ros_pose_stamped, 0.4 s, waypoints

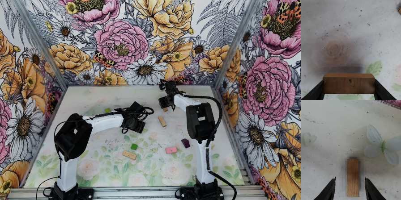R 533 -159 59, 52 22 -83, 40 -92 0, 48. L 365 18 42, 36 -15 -92, -39 -92 0, 75. Camera -139 -58 884, 65 -1 -76, -1 -100 0
right_pose: {position: {x: 0.5332, y: -0.1587, z: 0.0594}, orientation: {x: -0.935, y: -0.197, z: -0.288, w: 0.058}}
right_gripper: {position: 0.0483}
left_pose: {position: {x: 0.3653, y: 0.0181, z: 0.0420}, orientation: {x: 0.960, y: -0.195, z: 0.195, w: 0.040}}
left_gripper: {position: 0.0746}

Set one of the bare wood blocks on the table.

right_pose: {position: {x: 0.5331, y: -0.1587, z: 0.0594}, orientation: {x: -0.935, y: -0.197, z: -0.288, w: 0.058}}
right_gripper: {position: 0.0471}
left_pose: {position: {x: 0.3771, y: 0.0082, z: 0.0459}, orientation: {x: 0.974, y: -0.063, z: 0.218, w: 0.020}}
left_gripper: {position: 0.0340}
